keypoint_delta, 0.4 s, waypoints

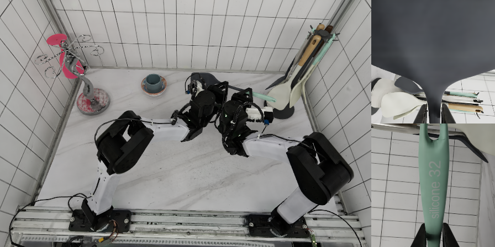R 241 617 528, 52 1 85, 8 100 -6, 13. L 162 626 568, 53 3 85, -6 -100 7, 14. Camera 850, 2 84 54, 100 -2 0

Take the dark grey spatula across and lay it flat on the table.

R500500500498479502502521498 L500500500501514499499487501
